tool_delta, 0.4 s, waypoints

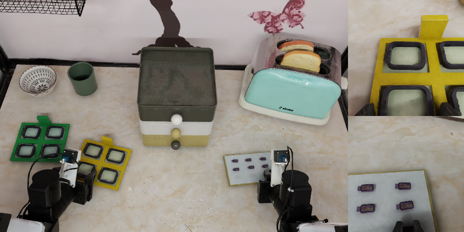R 280 844 346, -3 59 81, 100 -1 4, 13. L -241 845 349, 21 54 81, 97 0 -25, 62. Camera 867, 1 84 54, 100 -2 0

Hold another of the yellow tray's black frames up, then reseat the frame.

R523498473497488505487 L526508488500500500499
